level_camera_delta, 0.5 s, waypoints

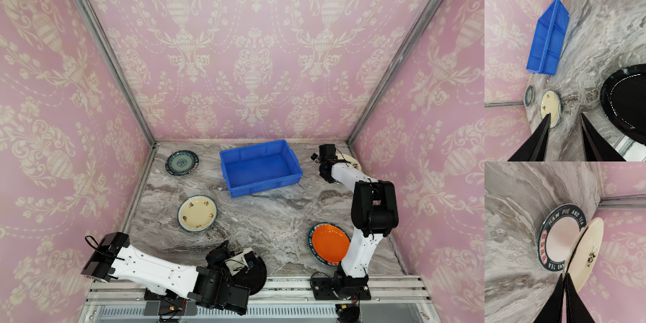R 442 803 581, 57 70 43, 55 -71 43, 5. L -49 739 214, 21 54 81, 41 71 -58, 42. Camera 893, 0 78 63, 100 0 0

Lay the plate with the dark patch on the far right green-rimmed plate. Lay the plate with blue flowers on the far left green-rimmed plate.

R505515518498503501495 L500500500500500500501
